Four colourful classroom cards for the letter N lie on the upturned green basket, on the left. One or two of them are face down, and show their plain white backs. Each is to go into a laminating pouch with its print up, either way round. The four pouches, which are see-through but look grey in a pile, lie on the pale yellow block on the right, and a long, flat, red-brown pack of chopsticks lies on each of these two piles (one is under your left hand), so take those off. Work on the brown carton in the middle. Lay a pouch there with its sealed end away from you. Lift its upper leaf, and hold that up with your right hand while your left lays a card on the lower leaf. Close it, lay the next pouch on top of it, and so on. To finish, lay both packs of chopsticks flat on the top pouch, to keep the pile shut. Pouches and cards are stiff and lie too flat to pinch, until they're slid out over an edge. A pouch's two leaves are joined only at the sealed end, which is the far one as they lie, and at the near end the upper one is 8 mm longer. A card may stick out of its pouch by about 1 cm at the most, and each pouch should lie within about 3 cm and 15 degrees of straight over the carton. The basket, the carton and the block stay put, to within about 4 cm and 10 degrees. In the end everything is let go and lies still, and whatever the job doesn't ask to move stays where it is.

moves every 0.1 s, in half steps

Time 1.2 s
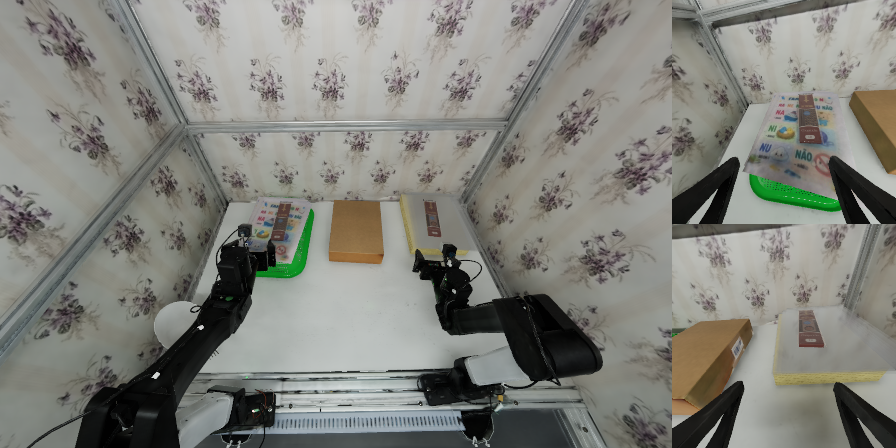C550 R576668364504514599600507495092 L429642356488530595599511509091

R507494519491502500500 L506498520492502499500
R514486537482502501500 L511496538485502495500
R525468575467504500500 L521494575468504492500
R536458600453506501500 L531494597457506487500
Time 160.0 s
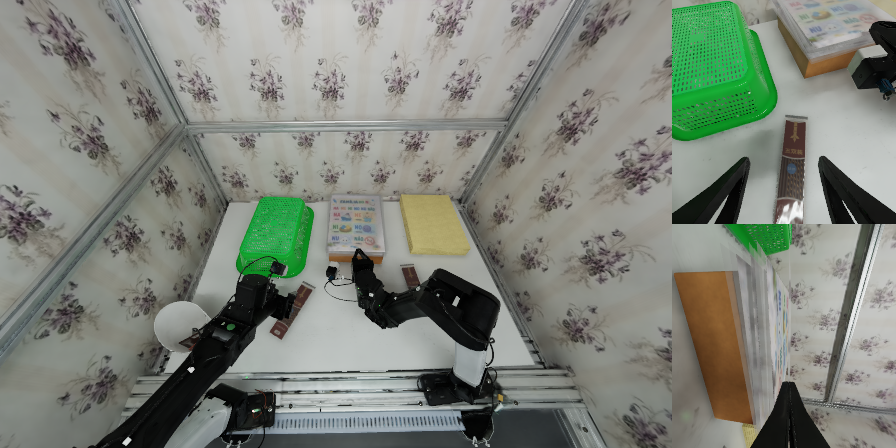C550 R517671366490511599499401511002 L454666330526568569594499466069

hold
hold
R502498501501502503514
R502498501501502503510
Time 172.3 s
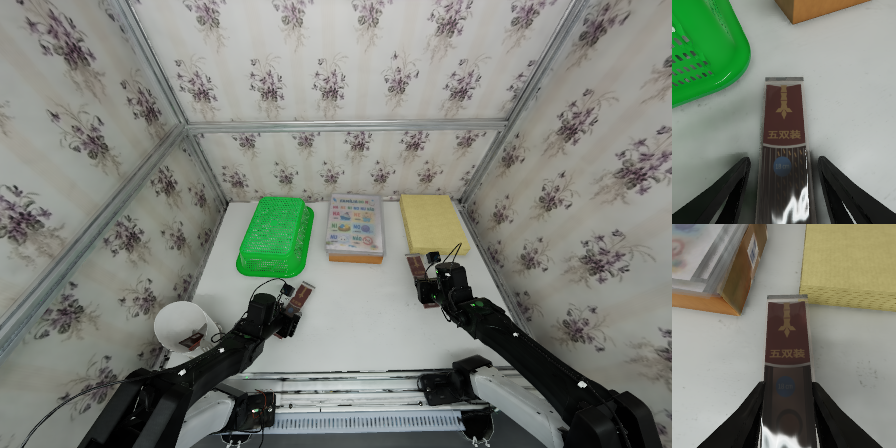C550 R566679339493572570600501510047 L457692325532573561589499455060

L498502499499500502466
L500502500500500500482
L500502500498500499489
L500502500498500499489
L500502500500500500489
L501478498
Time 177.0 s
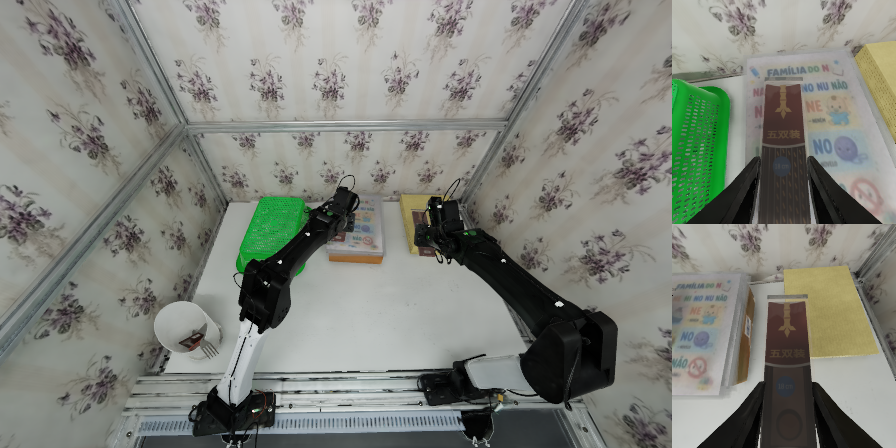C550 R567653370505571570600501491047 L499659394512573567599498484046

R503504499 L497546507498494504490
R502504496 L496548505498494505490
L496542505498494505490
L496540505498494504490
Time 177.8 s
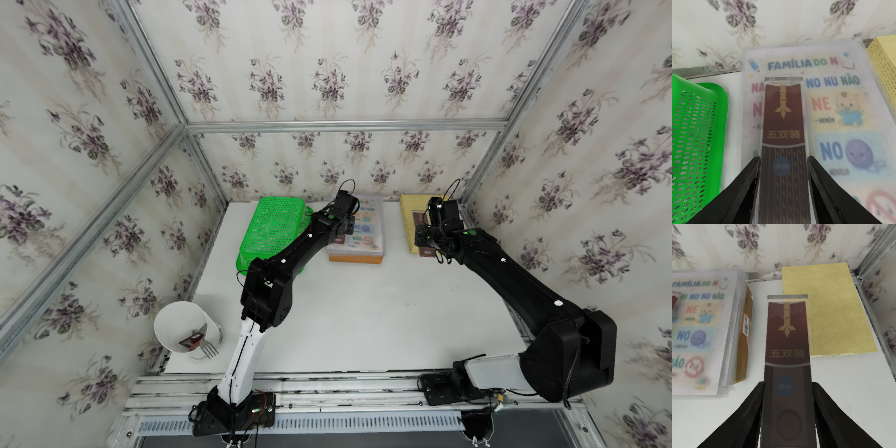C550 R567654370506572569600501490047 L498665395510574567599499486046

L500508500
L501496498
L502496496
L501496498
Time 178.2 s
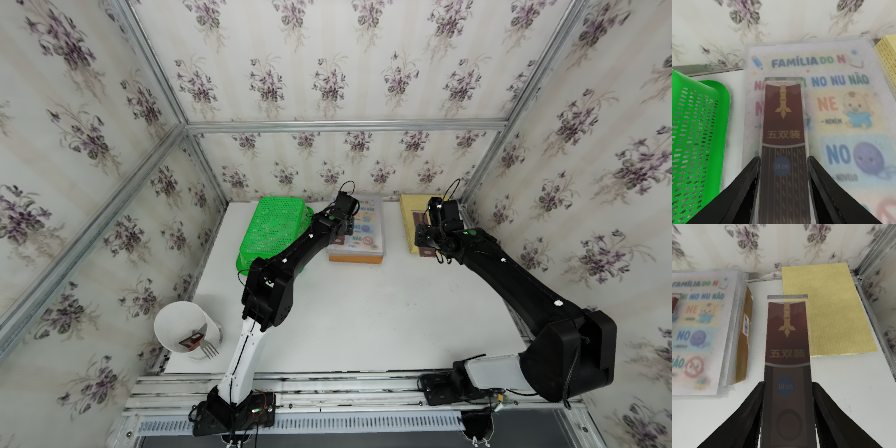C550 R567654370506572569600501490047 L497666395508573567599500488046

L501494498
L502494496
L502494496
L501494498
L502496496
L501494498
L501496498
L501496498
L501494498
L501496498
L501496498
L501496498
L501496498
L501496498498502499525
L501496498498502499525
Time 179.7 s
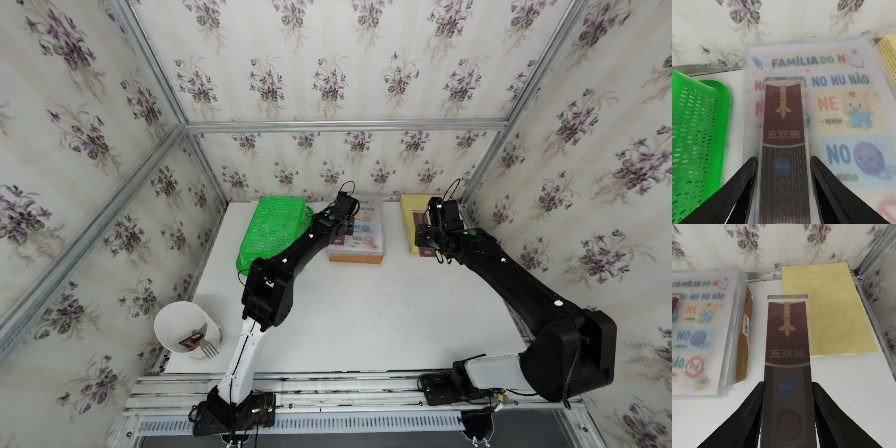C550 R567654370506572569600501490047 L497666395508574567599500488061

L501496498500502500517
L503494499
L502494501
L503494499
L502472495
L501452487
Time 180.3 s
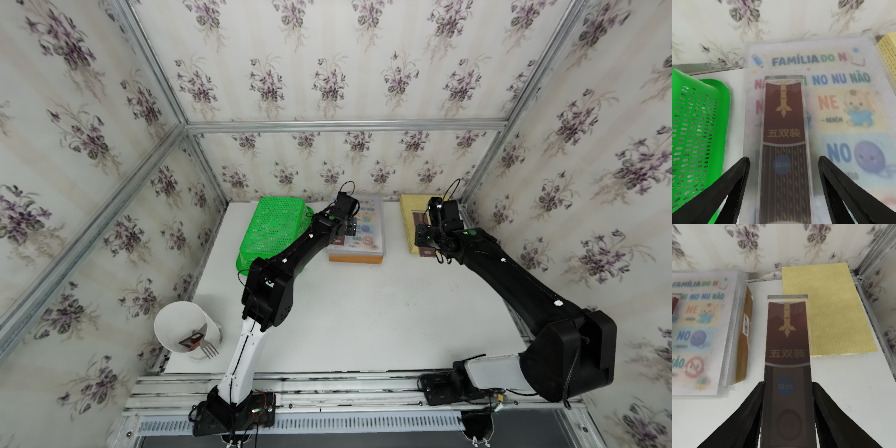C550 R567654370506572569600501490047 L497665395508574567599500488070

L501430478
L501418470
L497420444
L493430422
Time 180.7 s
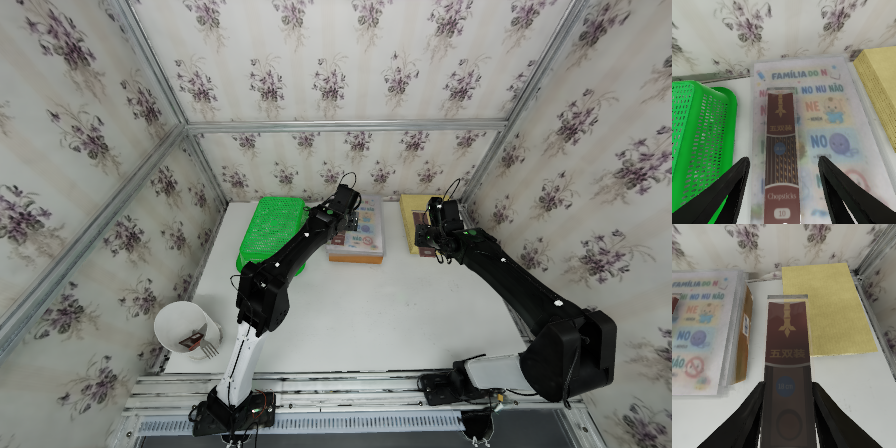C550 R567654370506572569600501490047 L498652390510572568599499486070

R477500512 L459452420
R457502522 L427472434495496502500
R419506543 L381492462495494502500
R388516553 L351500490497494501500
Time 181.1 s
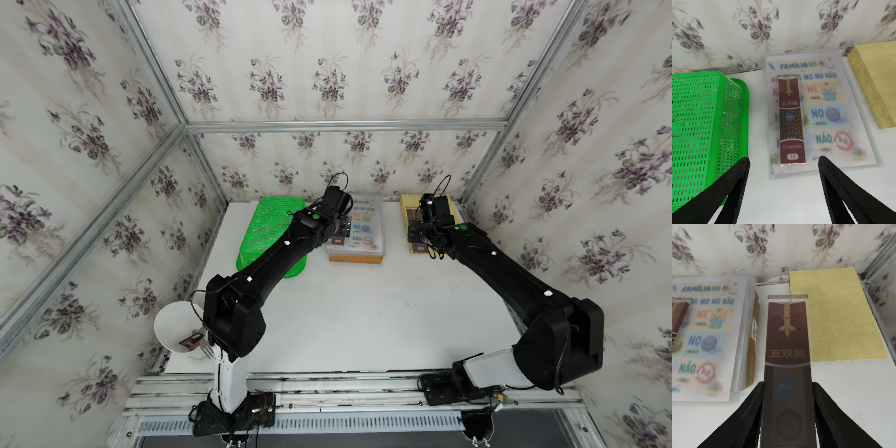C550 R559653374505571570600501492047 L487645378510574567599499487070

R374520560 L334502504
R379520559499508497490 L339498506
R387518556499510497490 L378496502503506499500
R392518554499512497490 L410496501503510499500
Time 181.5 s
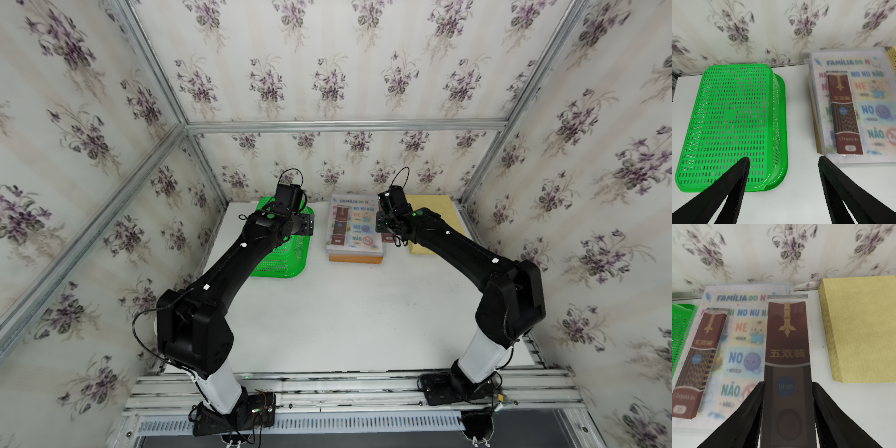C550 R537654386502571571600502494047 L460642377506574567600499492070

R416532545497510497490 L457504503503510499500
R440548536496510494490 L486512502500510500500
R478566525493510492490 L500518504500508500500
R499574522494508493490 L500518504
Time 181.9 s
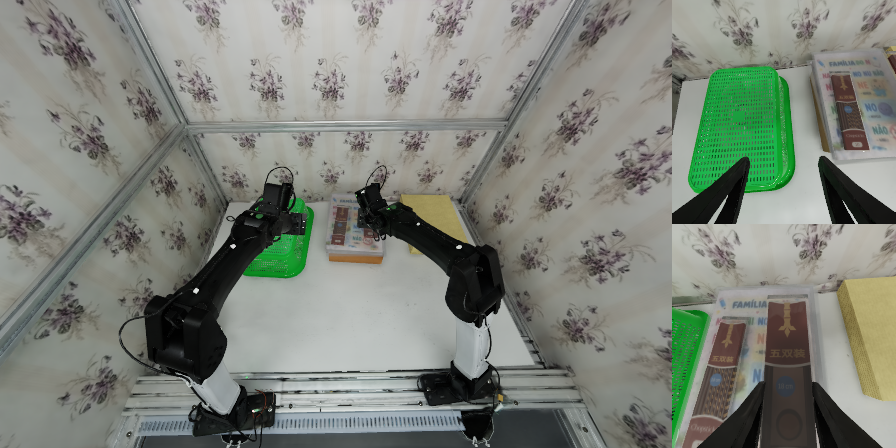C550 R526660393503571570600502493047 L457641377508573568599499489070

R508564512496506494490 L498518505
R506552507500504496490 L498516505
R505548502500504496490 L496512505
R506552501498504495490 L496508505
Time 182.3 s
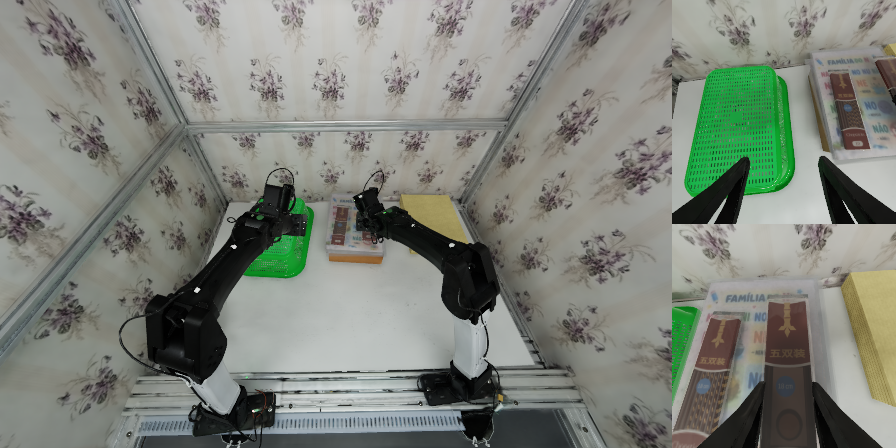C550 R525665394504571570600503492047 L457642377509573568599499487070

R506546501498504495490 L496508505
R507540499498504495490 L497506503
R508534497498504495490 L499506502
R508530497496504494490 L500508500
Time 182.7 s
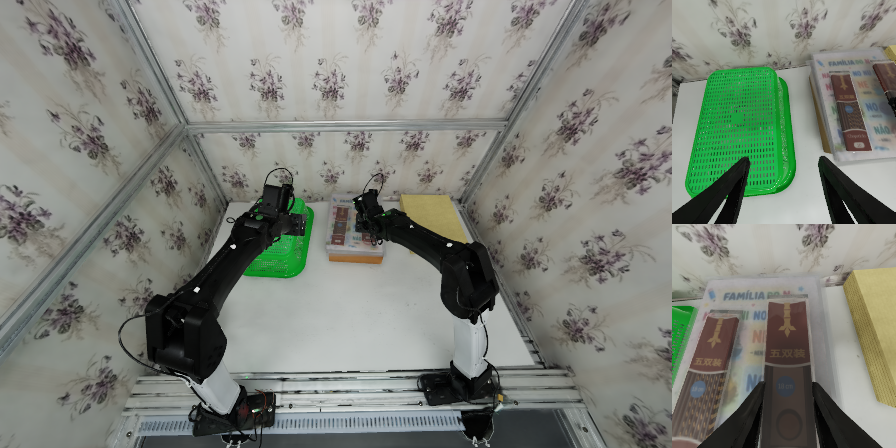C550 R525667394503571571600503492047 L457642378509573568599499488070

R510528498496504494490 L500508500
R510528498496504494490 L500508500
R509526495496504494490 L500506500
R506520496498504495490 L500506500
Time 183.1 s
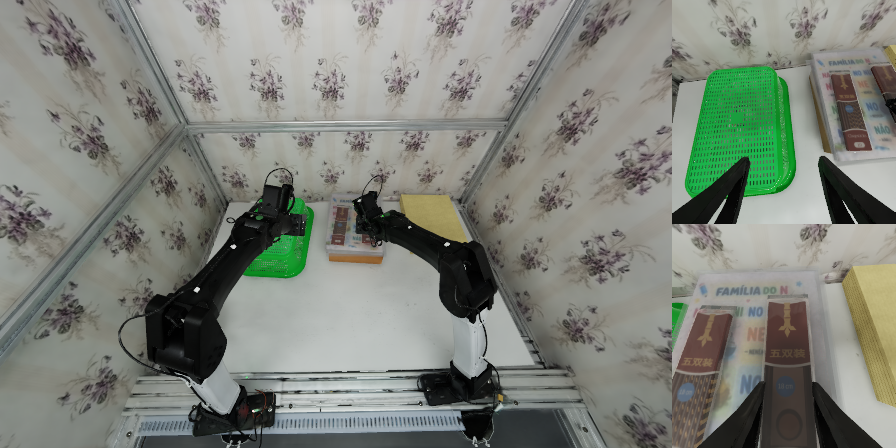C550 R526670394506572570600501491047 L457643377509573568599499488070

R503510497 L500506500
L500506500
L500506500
L500504500
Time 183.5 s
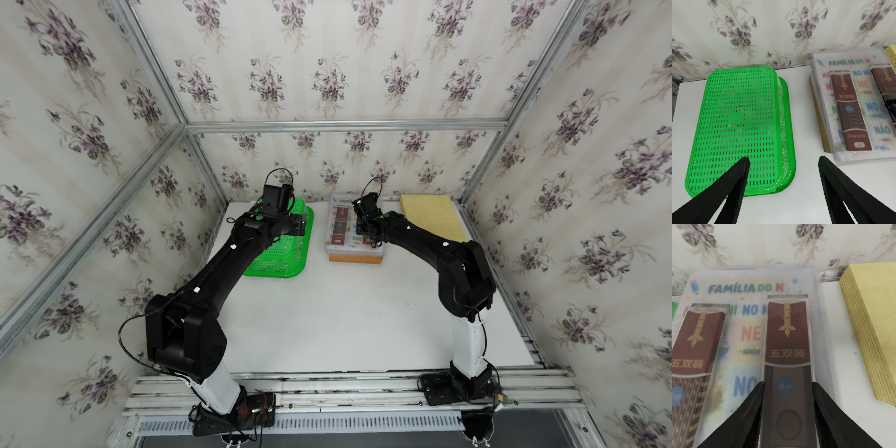C550 R527670394508571570599499490047 L457643377509573568599499488070

L500504500
L500504500
hold
hold
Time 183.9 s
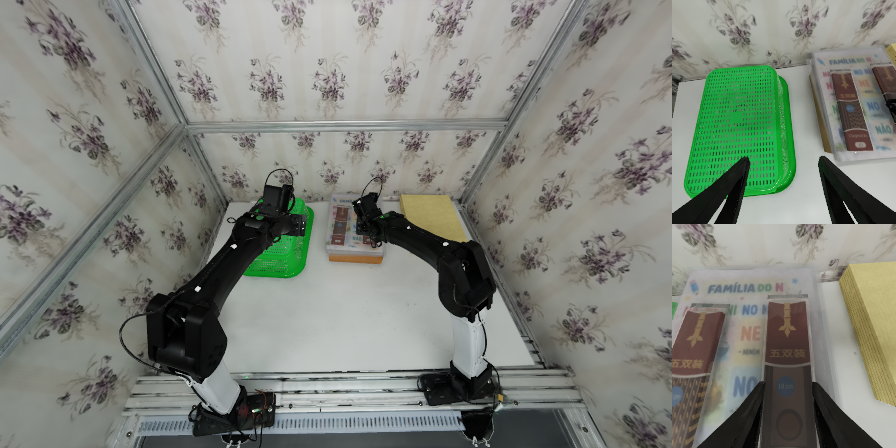C550 R527671394508571570599499490047 L457643378509573568599499488070

hold
hold
R500498500500500500524
R500498500500500500524
R500498500500500500517
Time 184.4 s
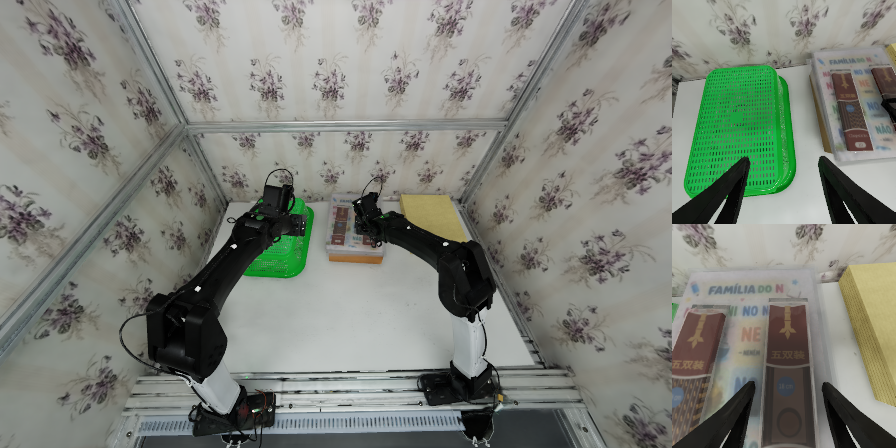C550 R527670394508571570599500490069 L457643378509573568599499488070

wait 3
R499478493
R499458487
R500436476
R497418468
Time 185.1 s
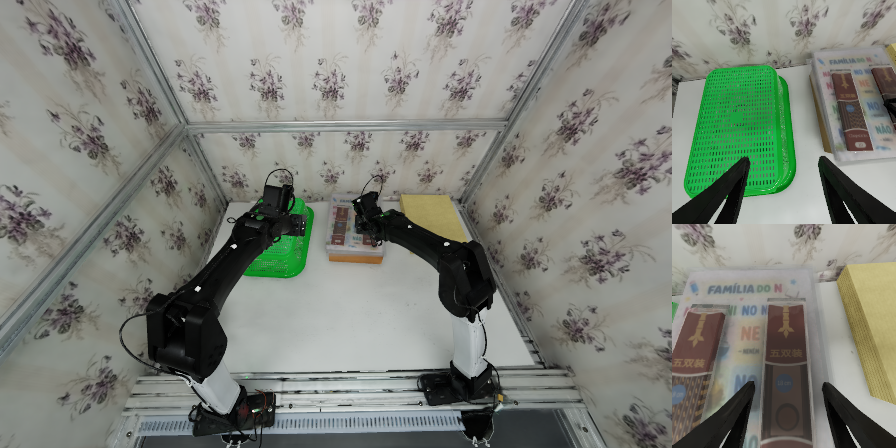C550 R527669394508572569599499489069 L457643378509573568599499488070

R495408438
R493402413
R517416394
R544440384
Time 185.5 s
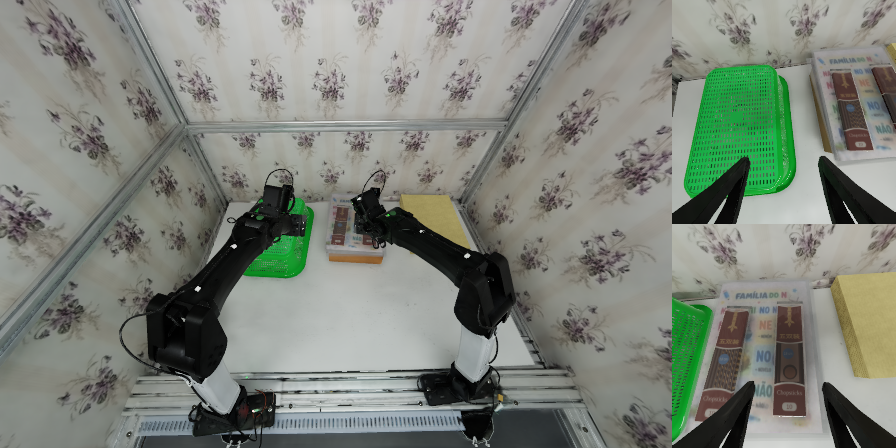C550 R525656384506570571600501491069 L457643377509573567599499488070

R578468381
R593478386
R582482405
R570482426
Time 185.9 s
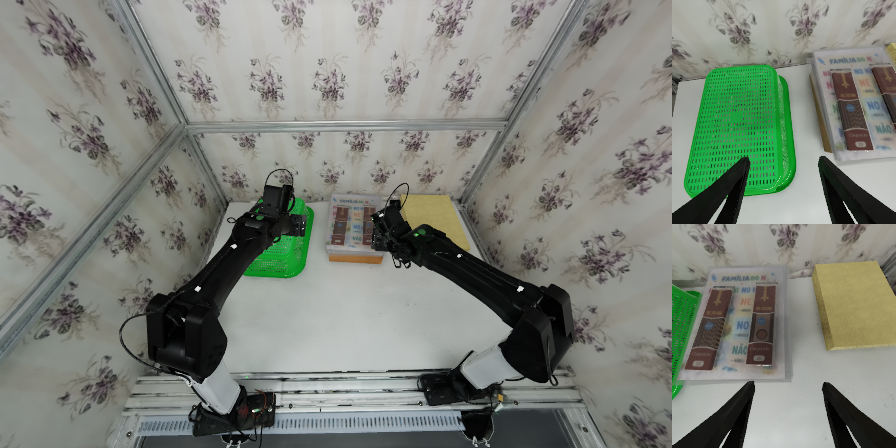C550 R538651365507570571599501490069 L457643377509573567599499488070

R540488459
R521500477
R509504489495498498500
R509506491495498498500
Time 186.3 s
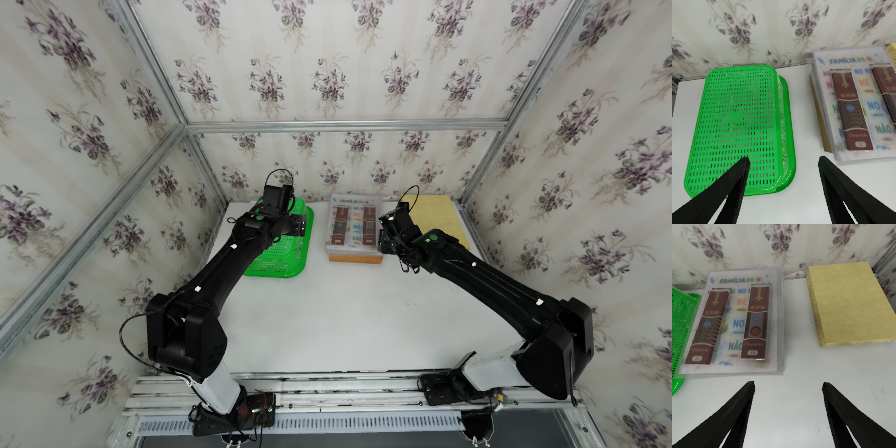C550 R541650362507570571599501489069 L457643377509573567599499488070

R509506491495498498500
R509506491495498498500
R506504492
R503502493
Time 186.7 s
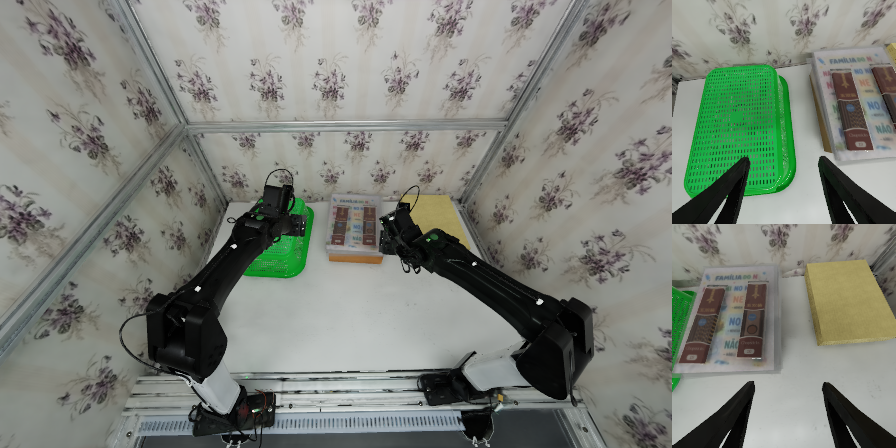C550 R542650361508571570599500489069 L457643377509573567599499488070

R501500494
R500500496
R499498497
hold
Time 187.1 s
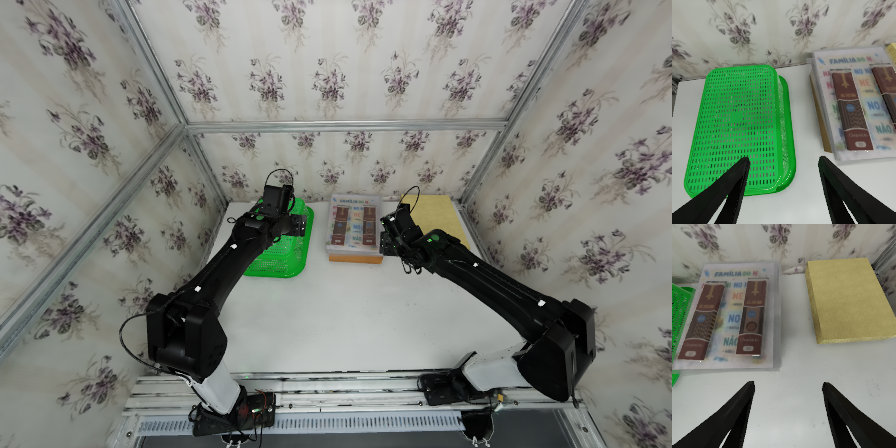C550 R542651361507572569599500490069 L457643377509573567599499488070

hold
hold
hold
hold
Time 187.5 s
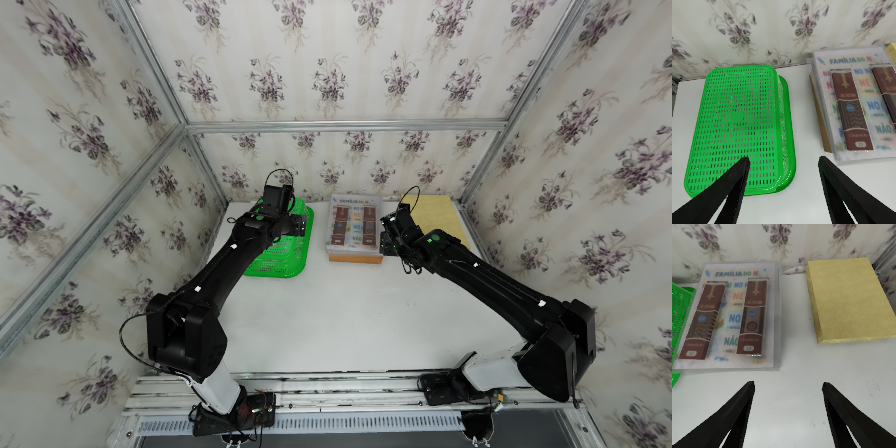C550 R542651361507572569600500490069 L457643377509573567599499488070

hold
hold
hold
hold
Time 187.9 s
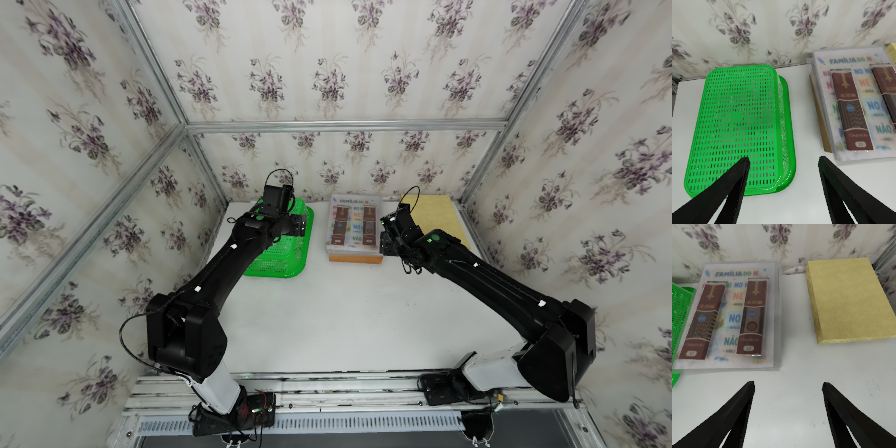C550 R542651361507572569600500490069 L457643377509573567599499488070

hold
hold
hold
hold
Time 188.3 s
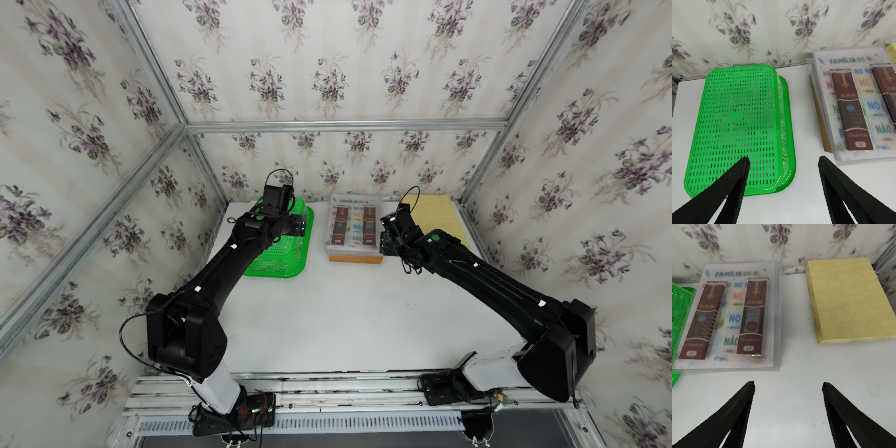C550 R542651361507572569600500490069 L457643377509573567599499488070

done
